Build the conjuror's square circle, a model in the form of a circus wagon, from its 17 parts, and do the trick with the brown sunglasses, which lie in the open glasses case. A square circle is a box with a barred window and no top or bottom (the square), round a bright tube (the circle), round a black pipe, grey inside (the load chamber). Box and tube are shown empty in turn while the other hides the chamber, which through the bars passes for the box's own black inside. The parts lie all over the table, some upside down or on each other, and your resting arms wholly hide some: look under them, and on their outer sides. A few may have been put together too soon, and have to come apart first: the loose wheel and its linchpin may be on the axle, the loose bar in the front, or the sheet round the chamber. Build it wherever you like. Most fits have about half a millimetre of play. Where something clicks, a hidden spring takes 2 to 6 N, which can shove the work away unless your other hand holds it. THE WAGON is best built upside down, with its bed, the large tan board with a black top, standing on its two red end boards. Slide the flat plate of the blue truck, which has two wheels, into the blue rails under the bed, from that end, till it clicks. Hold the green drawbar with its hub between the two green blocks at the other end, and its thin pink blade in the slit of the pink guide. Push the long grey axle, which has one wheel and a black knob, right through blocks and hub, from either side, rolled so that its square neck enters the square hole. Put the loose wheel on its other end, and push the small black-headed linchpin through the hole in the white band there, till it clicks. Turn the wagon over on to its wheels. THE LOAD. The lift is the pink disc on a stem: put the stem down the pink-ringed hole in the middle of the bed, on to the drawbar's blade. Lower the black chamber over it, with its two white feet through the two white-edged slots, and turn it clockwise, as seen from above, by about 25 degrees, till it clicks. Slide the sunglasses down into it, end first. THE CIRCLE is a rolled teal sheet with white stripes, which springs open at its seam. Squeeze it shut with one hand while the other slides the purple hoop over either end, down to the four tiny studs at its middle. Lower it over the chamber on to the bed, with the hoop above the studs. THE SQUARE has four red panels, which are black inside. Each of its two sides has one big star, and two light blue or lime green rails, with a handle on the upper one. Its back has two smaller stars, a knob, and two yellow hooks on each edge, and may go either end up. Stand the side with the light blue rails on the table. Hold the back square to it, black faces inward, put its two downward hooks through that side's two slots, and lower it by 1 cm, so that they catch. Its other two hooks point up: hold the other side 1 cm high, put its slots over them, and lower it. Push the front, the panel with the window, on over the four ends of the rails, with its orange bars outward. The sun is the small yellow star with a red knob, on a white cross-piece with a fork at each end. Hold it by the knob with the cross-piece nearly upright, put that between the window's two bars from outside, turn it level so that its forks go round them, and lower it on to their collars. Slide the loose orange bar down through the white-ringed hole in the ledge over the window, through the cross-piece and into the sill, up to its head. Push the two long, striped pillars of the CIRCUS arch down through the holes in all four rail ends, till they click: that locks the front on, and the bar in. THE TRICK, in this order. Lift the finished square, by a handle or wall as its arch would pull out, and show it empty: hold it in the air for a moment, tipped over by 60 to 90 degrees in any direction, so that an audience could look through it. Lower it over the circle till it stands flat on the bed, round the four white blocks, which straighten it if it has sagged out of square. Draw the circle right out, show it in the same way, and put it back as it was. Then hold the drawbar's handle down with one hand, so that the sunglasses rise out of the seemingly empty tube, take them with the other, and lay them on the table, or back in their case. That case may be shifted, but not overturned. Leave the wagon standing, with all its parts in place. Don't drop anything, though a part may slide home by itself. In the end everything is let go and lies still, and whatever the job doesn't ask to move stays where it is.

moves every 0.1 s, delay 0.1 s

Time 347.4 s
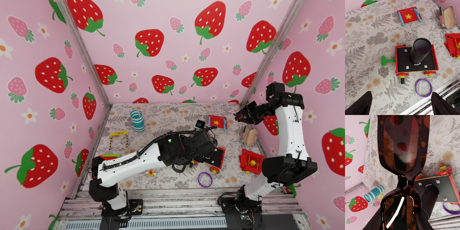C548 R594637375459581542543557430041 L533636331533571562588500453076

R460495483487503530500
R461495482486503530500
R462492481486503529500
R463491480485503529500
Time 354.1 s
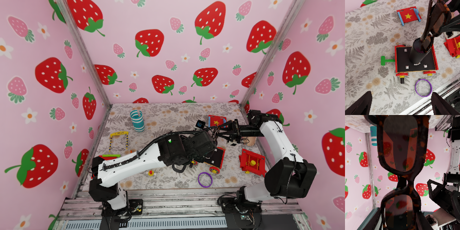C548 R562641354403522513487499401041 L533636331533572562588500453076

R500502500504500499500
R500499500504500499500
R500497500504500499500
R500497499503500500500
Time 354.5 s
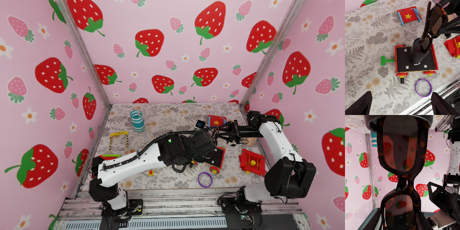C548 R562642354403522513487499401041 L533636331533572562588500453076

R500497499503500500500
R500497499
R500498499
hold
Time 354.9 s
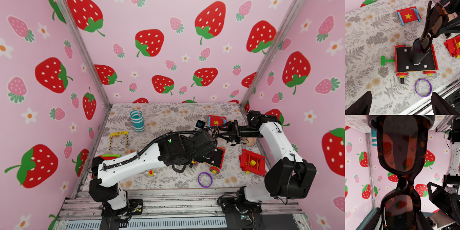C548 R562642354403522513487501401041 L533636331533572562588500453076

hold
hold
hold
R500510500
R500520500
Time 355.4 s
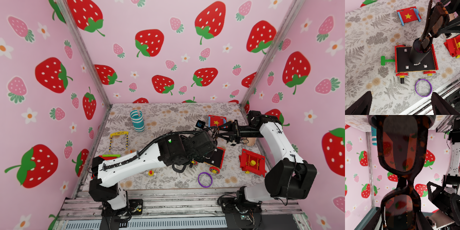C548 R562642354403521513487502401041 L533636331533572562588500453076

R500528500
R500530502
R500527503503500499500
R500523504503500499500
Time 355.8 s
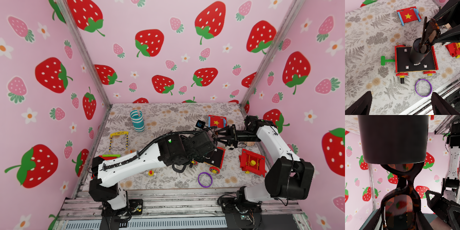C548 R562651353403521513487499401041 L533636331533572562588500453076

R500519504503500499500
R500512503
R500511503
R500510503
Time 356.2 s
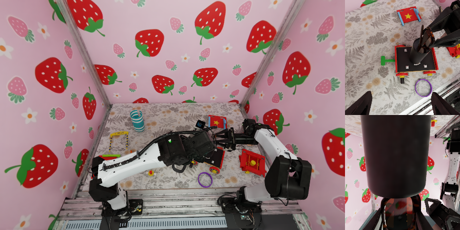C548 R562656353403521513487501401041 L533636331533572562588500453076

R500511502
R500511502
R500512502
R500512502
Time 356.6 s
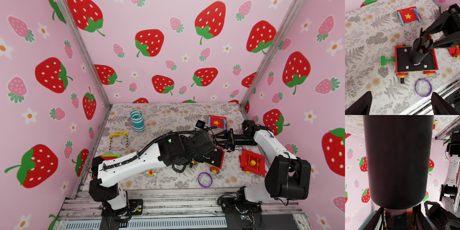C548 R562659353403521513487503401041 L533636331533572562588500453076

R500511502
R500508503
R500506503
R500505503
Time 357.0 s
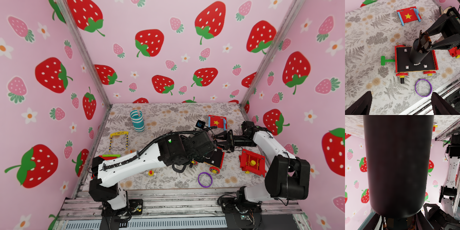C548 R562660353403521514487504401041 L533636331533572562588500453076

R500505502
R500505502
R500504501
R500503501
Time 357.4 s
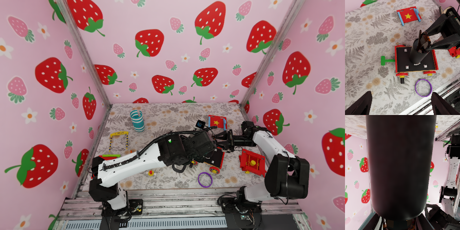C548 R562661353403521513487503401041 L533636331533572562588500453076

hold
hold
hold
hold
R500500500500500499530
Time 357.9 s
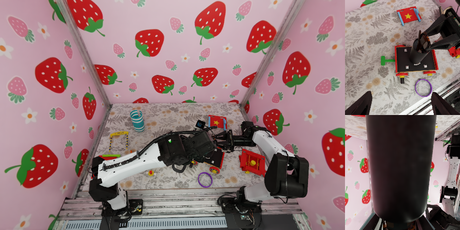C548 R562662354403521513487502401041 L533636331533572562588500453076

R500500500500500499530
R500500500500500499518
hold
hold
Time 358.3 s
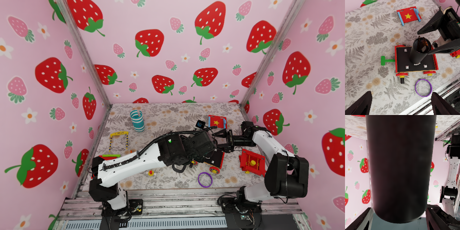C548 R562662354403521513487502401070 L533636331533572562588500453076

hold
R505499499
R509498499
R513497499
R515496498
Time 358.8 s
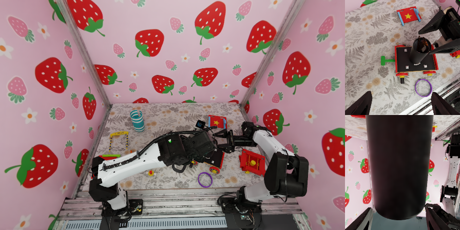C548 R564661354403521514486501401070 L533636331533572562588500453076

R513496495
R511496493
R509495493
R509495494
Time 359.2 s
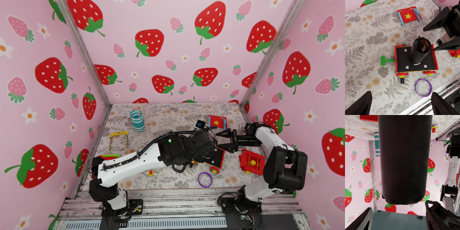C548 R568661354403521514486502401070 L533636331533572562588500453076

R509495495
R507496495
R504497495
R502497496
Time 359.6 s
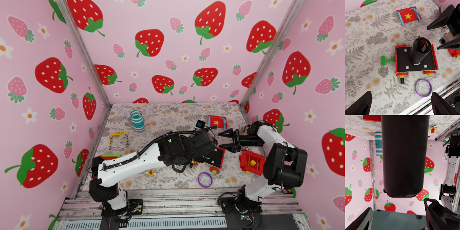C548 R570660353403521514486503401070 L533636331533572562588500453076

R501498497
R502498498
R502498498
R501499499
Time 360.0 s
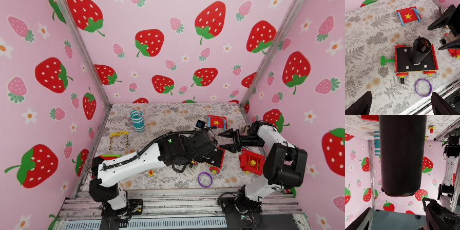C548 R570660353403521514487503401070 L533636331533572562588500453076

hold
hold
hold
hold
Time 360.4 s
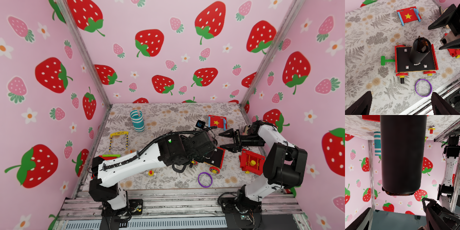C548 R570660353403522513487504401070 L533636331533572562588500453076

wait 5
R502500499504498498500 L486506503
R503501500509497495500 L473511507498500501500
R505501500512495493500 L464514508
R506501499514495492500 L459510511498500500500
R506502498515494491500 L461509510498502499500
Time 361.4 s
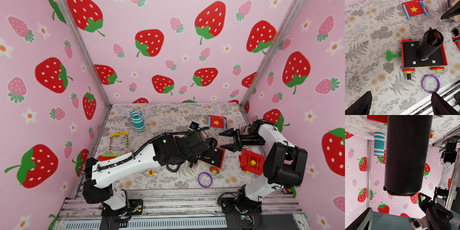C548 R571660353404525512490512401070 L525641333530574560589502454076

R506502497514494492500 L465511508498503499500
R505502497515493491500 L466513508498503500500
R506501497516493491500 L466514507498503500500
R505501497515493491500 L467514507498504500500
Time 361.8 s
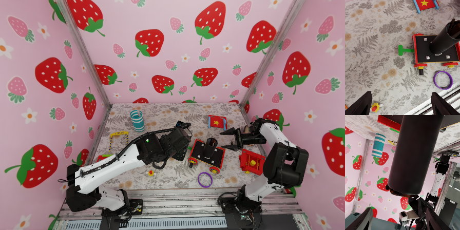C548 R573661354406531511498527404070 L512645336528576558589502455076

R506501497515493491500 L466514507498504500500
R506500497516493491500 L466515508498504500500
R506500497516493491500 L468515507498505500500
R506500497516493491500 L467515507498505500500
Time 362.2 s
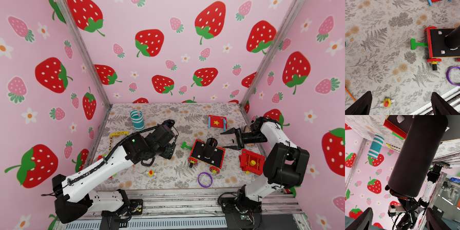C548 R574662354408538509507540408070 L499650339526579556590502456076

R506499497517493490500 L467516507498506500500
R506498498517493490500 L469515506498506500500
R506498498519492490500 L469516506498506500500
R507499500519492490500 L470516506498507500500
